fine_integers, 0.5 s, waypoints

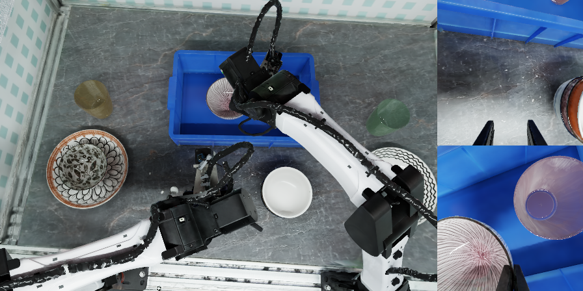R 407 -14 126, 41 1 -91, -27 -95 -13, 4. L 193 53 121, 52 -16 -84, 7 -97 23, 29. Camera 74 53 846, 29 1 -96, 7 -100 1
40657,-1352,12647,-29657,4549,-6295,371,19282,5269,12142,28202,1906,7855,2868

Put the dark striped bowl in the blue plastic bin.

42066,406,8930,-29082,4348,-6506,0,18477,-630,12680,28113,2417,8765,2974
